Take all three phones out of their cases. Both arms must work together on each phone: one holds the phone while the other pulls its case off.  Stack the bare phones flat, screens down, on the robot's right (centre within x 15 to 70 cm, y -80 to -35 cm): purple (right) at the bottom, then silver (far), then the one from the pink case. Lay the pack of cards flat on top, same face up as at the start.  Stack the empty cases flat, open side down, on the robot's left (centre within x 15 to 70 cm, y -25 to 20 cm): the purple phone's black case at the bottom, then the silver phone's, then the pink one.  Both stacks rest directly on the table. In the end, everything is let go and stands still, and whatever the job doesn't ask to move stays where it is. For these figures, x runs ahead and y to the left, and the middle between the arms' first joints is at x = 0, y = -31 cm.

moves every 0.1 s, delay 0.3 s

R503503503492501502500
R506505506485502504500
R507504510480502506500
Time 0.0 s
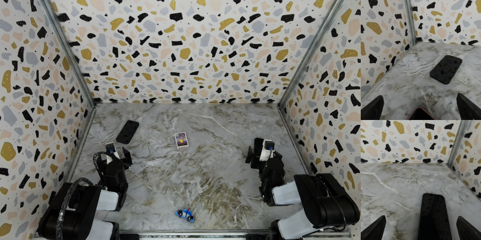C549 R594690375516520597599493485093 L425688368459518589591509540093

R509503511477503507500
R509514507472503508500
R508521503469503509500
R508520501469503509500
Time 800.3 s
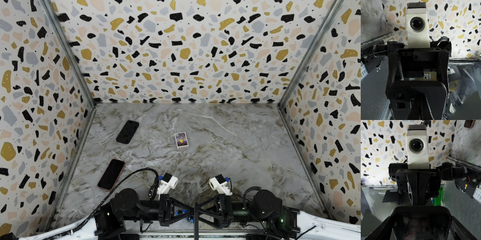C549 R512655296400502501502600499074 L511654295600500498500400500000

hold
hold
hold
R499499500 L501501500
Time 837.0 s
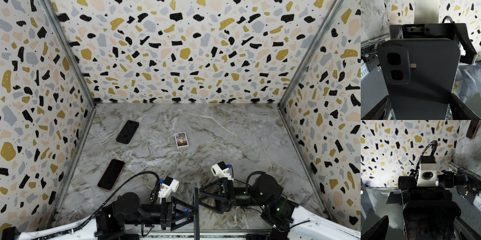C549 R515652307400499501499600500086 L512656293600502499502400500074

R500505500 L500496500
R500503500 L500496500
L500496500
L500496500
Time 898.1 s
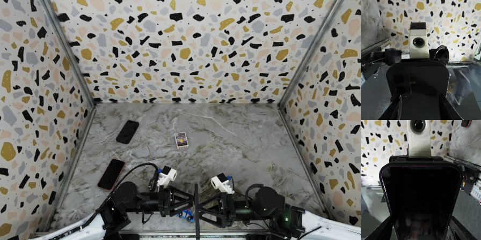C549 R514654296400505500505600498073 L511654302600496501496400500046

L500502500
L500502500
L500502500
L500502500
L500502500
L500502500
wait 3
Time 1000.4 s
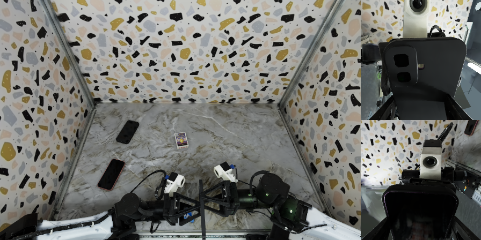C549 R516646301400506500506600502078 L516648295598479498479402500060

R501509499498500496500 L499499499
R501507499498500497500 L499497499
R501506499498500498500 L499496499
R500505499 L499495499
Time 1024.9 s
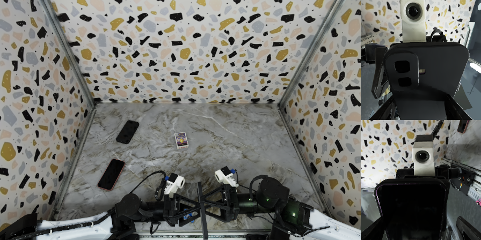C549 R516650299401510501510599499092 L516650295598481498481402500060

R500496498 L499495500
R499495498 L499495500
R499494498 L498495499
R499493498 L498495499
R499492498 L498496500
R499491498 L499496500
R499490499 L499496500
R499491499 L499496500
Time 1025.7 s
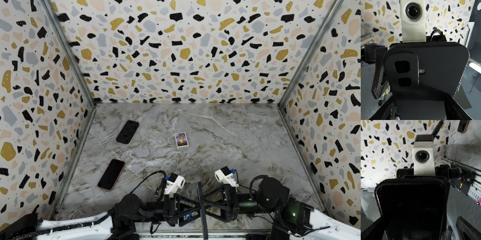C549 R516649299401511501511599499092 L516650295598480498480402500060

R499491499 L499497500
R499491499 L499497500
R499492499 L499497500
R499492499 L499497500
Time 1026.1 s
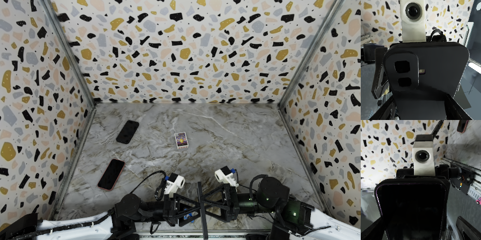C549 R516649299401511501511599499092 L516649295598480498480402501060

R499492499 L499497500
R499492499 L499498500
R499493499
R500494499
R500495499
R500495499
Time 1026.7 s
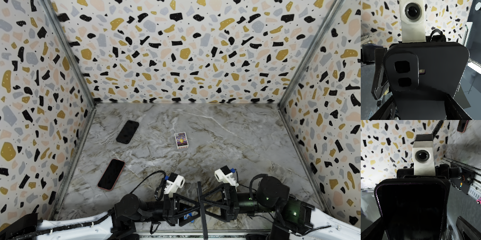C549 R516648299401512501512599498092 L516648295598479498479402500060

R500496499
R500496499
R500496499
R500496499
R501496499
R501497500
R501497500
R501497500
R501497500
R501497500
R500497500
R500498501
R500498502
R500498502
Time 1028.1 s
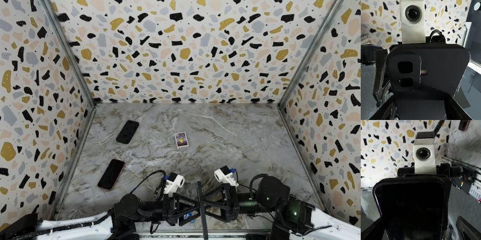C549 R516648298401511500511599499092 L516648295598478498478402500060

R500498502
R500498501501501501492
R500498501501501501492
R500499502500501501494
R500501502
R500502502
R500502502
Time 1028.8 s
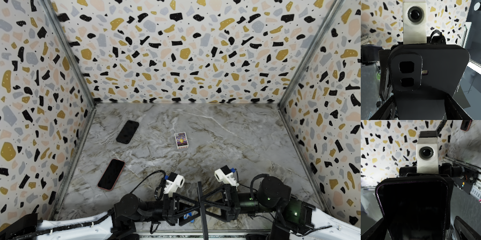C549 R516647298400510500510600499086 L516648295598478498478402500060

R500502502
R500502502
R500502501
hold
R500502501
R500502501
R500501501
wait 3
R500501502
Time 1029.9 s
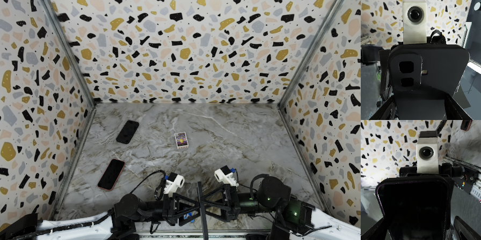C549 R516647298400510500510600499086 L516648295598478498478402500060

R500501503
R500500504
R500500503
R499500503
R499500502
R499500502
R499500503
R499500504
R499500504
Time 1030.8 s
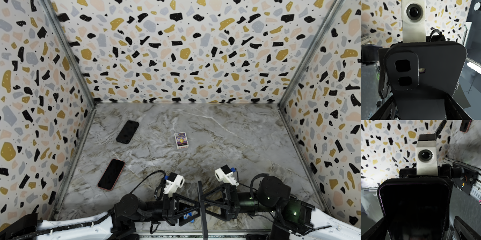C549 R516647299400510501510600499086 L516648295598478499478402500060

R499500504
R499500504
R499500505
R499500505
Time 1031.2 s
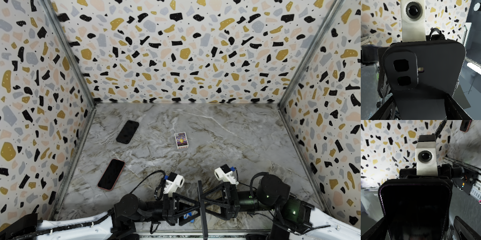C549 R516647300400510500510600498086 L516648295598478499478402500060

R499499505
R499499504
R499499504
R499499504
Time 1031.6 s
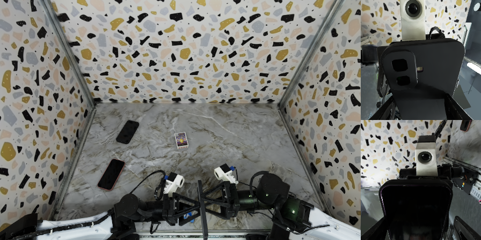C549 R516647300400510499510600498086 L516648295598478499478402500060

R499499504
R499499503
R499499502
hold
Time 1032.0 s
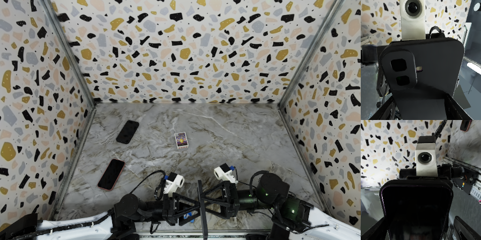C549 R516647300400510499510600498086 L516648295598478499478402500060

R500498501
R500498500
R500498500
R500498500
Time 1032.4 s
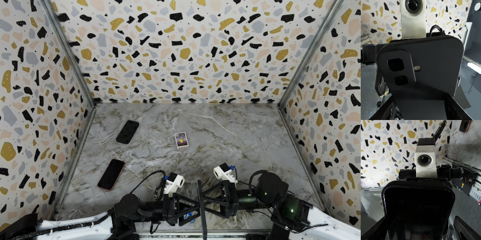C549 R516648301401510499510599498086 L516649295598479499479402500060

R500498500
R500498500
R500498500
R500498500
R500498500501500500465
R500498500501500500465
R500501500500500500476 L500498500
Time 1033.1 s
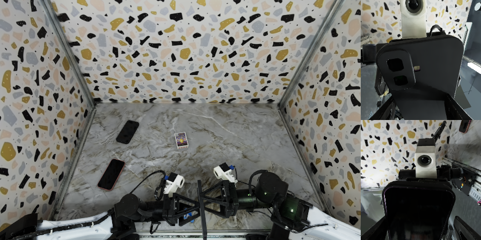C549 R516648301401510499510599499085 L516649295598479499479402500060

R500501499500500500476 L500498500
R500501499500500500476 L500498500
L500498500
L500498500
L500498501
L500498501
L500498500
hold
L500498501
L500498501
L500498501
hold
L500498501
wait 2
L499500500
L499502500
L499504500
R500502501 L499505500
R500502500 L498508500
R500503500 L498510499
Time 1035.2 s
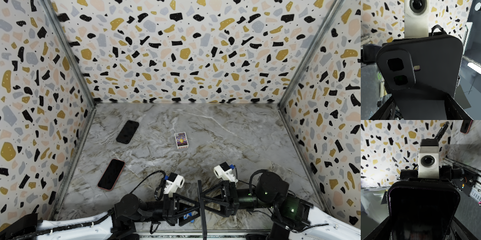C549 R516647301400510500510600499075 L516649295598479499479402500060

R500502499 L498509499
L498508499
L498508499
L498508499
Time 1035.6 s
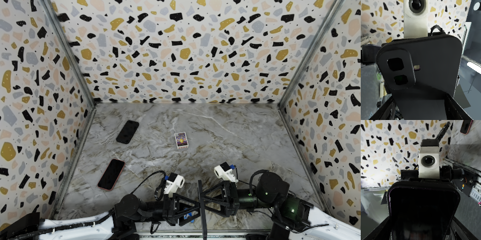C549 R516647301400510500510600499075 L516649295597478499478403500060

L498508499
L499507499
L500507499
L500507500
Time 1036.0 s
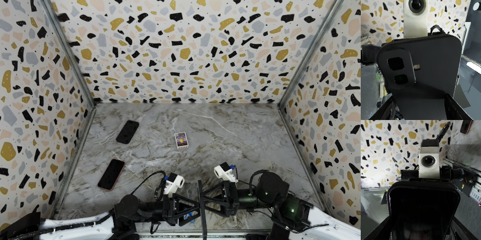C549 R516647301400510500510600499075 L516649295597477499477403499060

L501506500
L501506500
L501505500
L501505500
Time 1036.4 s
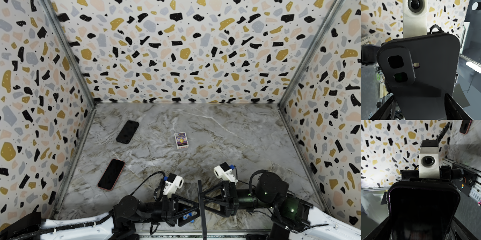C549 R516647301401510500510599499075 L515649295597476499476403499060

L501505500
L501505501
L501505501
L501504501
R500498500 L501503501
R499498500 L501503501
R499498500 L501503501
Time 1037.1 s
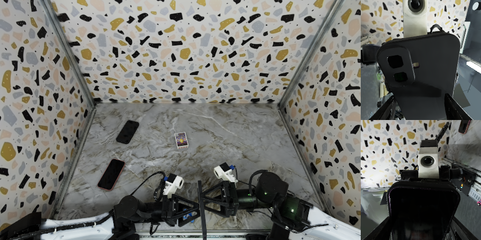C549 R516648301401511500511599499075 L515650295597477498477403499060

R500498500 L501503501
R500498500 L501503501
R500498500 L501503500
R500498500 L501503500
R500497500 L501503500
R500497500 L501502500
R499497500 L501502500
R500497500 L501502500
R500497500 L501502500
R500497500 L501502500
R499497500
R500497500
R500497500
R500497500 L500502501
R499497500503500501490
R500496501505500501490
R500496502506500501490
R500495503507500501490
R500495503508500501490
R500494504508501501490
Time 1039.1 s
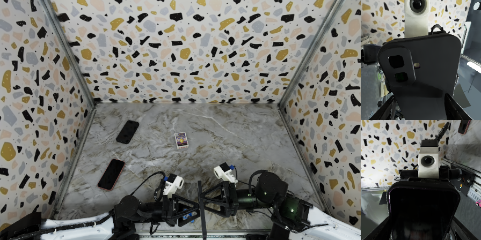C549 R516648301401511500511599501075 L515650295597478498478403499060

R500493504507501501490
R500493505505502501490
R500493505503502501490
R500492505502502501490 L500498499
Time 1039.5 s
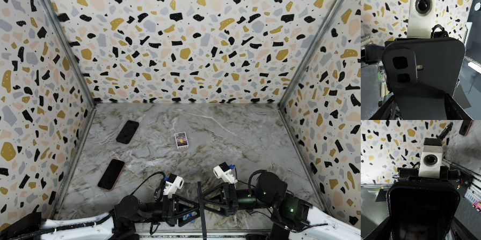C549 R516649301401512499511599507075 L516651295598478499478402500060

R500492505502502501490 L500498499
R500492505501502502490 L500498499
R500492503 L500498499
R500492503 L500498498
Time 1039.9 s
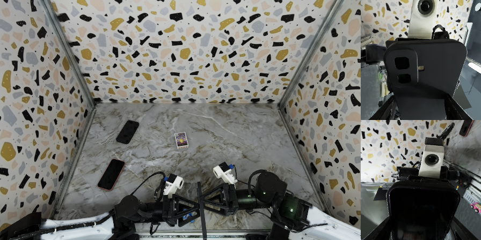C549 R516649301401512498512599509075 L516651295598479499479402500060

R500493502 L500498498
R500494502 L500498499
R500495501
R500496501
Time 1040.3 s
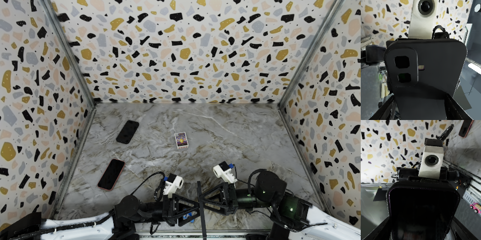C549 R516649301401512499512599509075 L516651296598479500479402500060

R500496501
R500496501
R500497501
R500497501
R500498501
hold
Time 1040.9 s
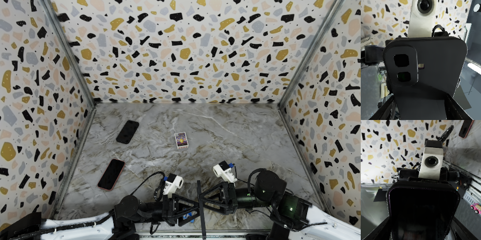C549 R515648302401512499512599508075 L516651296598478500478402500060

hold
hold
hold
hold
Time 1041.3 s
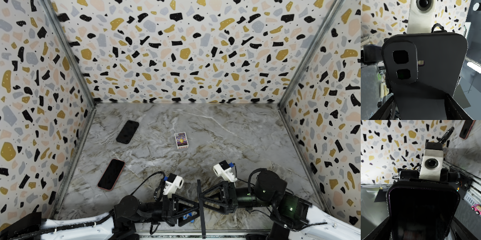C549 R515648302401511500511599508075 L515650295597477499477403499060

L500501501
L500499501
L500498501
L501497500
L501497501
L501496501
L500495502
R500501498 L500494501
R500501498 L500495501
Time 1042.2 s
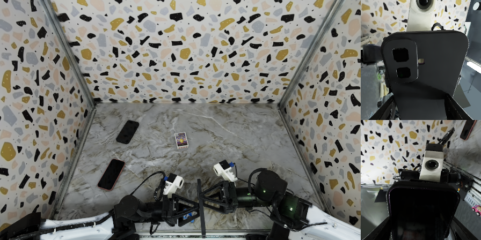C549 R515647302401511500511599509075 L516650295597477498477403499060

R500502498 L500496501
R500502499 L500496501
R500502499 L500496501
R500502499 L500496501
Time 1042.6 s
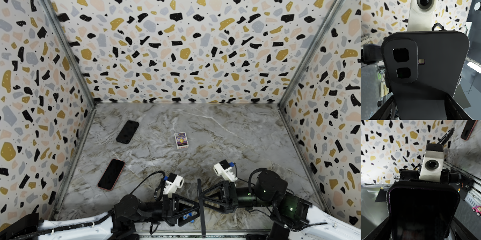C549 R515647302401510500510599509075 L516649295598478498478402500060

R500502499 L500496502
R500502499 L500496501
R500502499 L500496501
R500502500 L499497501
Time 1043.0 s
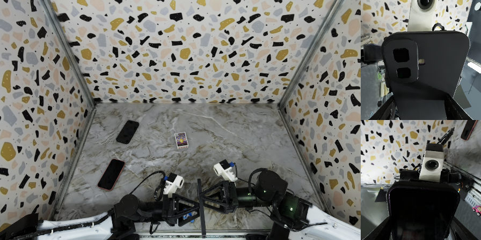C549 R515647302401510500510599509075 L516649295598479498479402500060

R500503500 L499497501
R500502500 L499497500
R500502500 L499497500
R500502500 L499497500
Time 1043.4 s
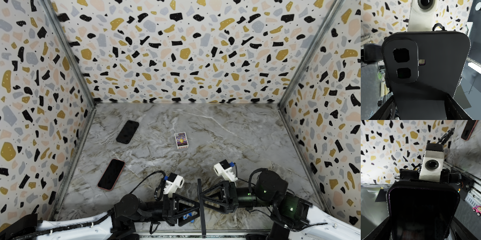C549 R515647302401510500510599509075 L516649295598479498479402500060

R500502500 L499497500
R500502500 L500497499
R500502500 L500497500
R500502500 L499497500
R500502500 L499496501
R500502500 L500495500
R500502500 L500495500
R500502500 L500495500
R500502500 L500495500
R500502500 L500495500
R500502500 L500495500
R500503500 L500496500
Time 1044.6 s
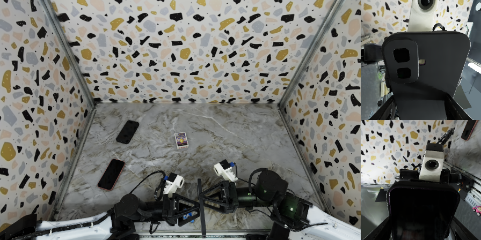C549 R515647302401510500510599509075 L516649295598479498479402500060

R500503500 L500496500
R500503500 L500496500
R500503500 L500496500
R500503500 L500496500
R500503500 L499496501
R500503500 L499496501
R500503500 L499497500
R500502500 L499497500
R500502500 L499497500
R500502500 L499497501
R500502500500500499514 L499497500
R500502500 L499497500
R500502500 L500497499
R500500500500500500490
R500500500500500500490
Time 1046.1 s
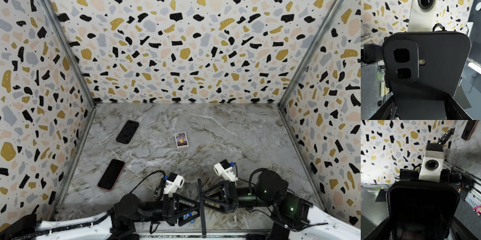C549 R516647302401510501510599509081 L516649295598479498479402500060

R500501500500500499493
R500502500
R501502500
R501502500
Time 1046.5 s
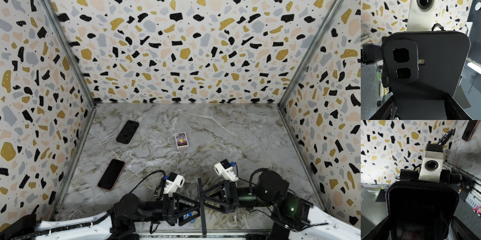C549 R516646302400509501509599510079 L516648295598479498479402500060

R500502499
R500502499
R500502500
R500502500
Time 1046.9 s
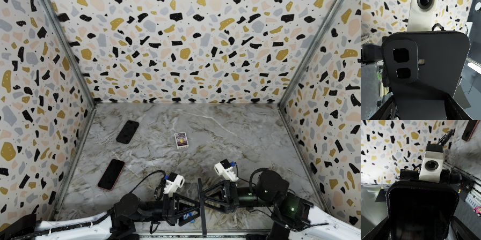C549 R516646302400510501510599510078 L516648295598479498479402500060

R500502500
hold
hold
R500502499
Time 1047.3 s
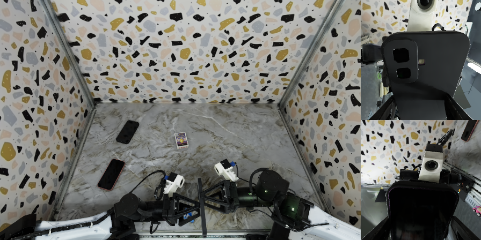C549 R516646302401510501510599510078 L516648295598479498479402500060

R500502499
R500502500
R500502500
R500502500
R500502499
R500502500500500500506
R500502500500500500506
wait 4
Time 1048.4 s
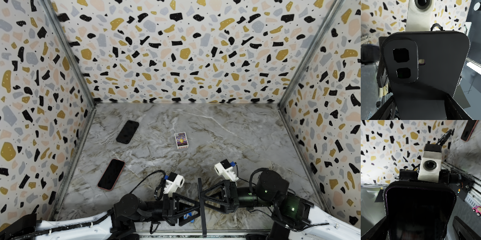C549 R516646302401510501510599510083 L516648295598478499478402500060

hold
hold
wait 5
R500500500500500500509
R500500500500500500509
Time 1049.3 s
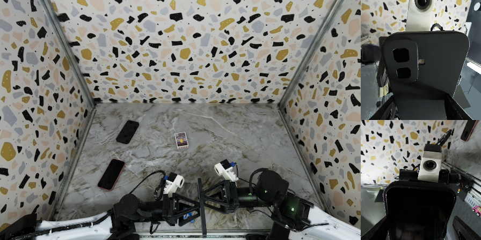C549 R516646302401510501510599510083 L516648295598478499478402500060

R500499500500500500505
R500497500
R500497500
R500497500
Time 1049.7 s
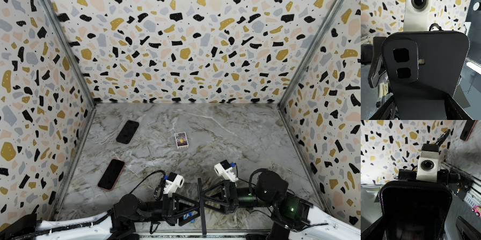C549 R516647302401511501511599510092 L516648295597478499478403500060

R500497500
R500497500
R500497500
R500497500
R500497500
R500497500
R500498500
R500497500
R500498500
R500497500
R500497500
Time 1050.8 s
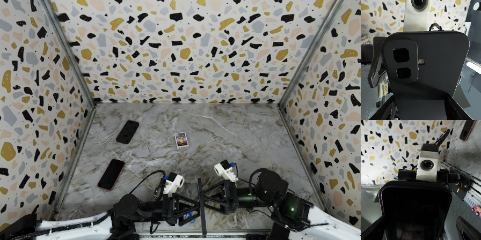C549 R516647302401511501511599509092 L516648295597478499478403500060

R500497501
R500497501
R500497500
R499496500
R499495500
R499495500
R499495500
R499495500
